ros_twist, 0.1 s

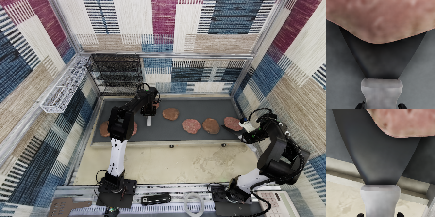R 288 -428 91, 21 9 -97, 36 -93 -1, 31. L 432 184 80, 12 2 -99, 8 -100 -1, 31. Camera -133 55 865, 63 4 -77, 7 -100 1

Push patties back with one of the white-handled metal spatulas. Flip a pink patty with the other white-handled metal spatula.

right_twist: {linear: {x: 0.000, y: 0.000, z: 0.000}, angular: {x: 0.00, y: 0.00, z: 0.00}}
right_gripper: {position: 0.000}
left_twist: {linear: {x: 0.000, y: 0.000, z: 0.000}, angular: {x: 0.00, y: 0.00, z: 0.00}}
left_gripper: {position: 0.000}
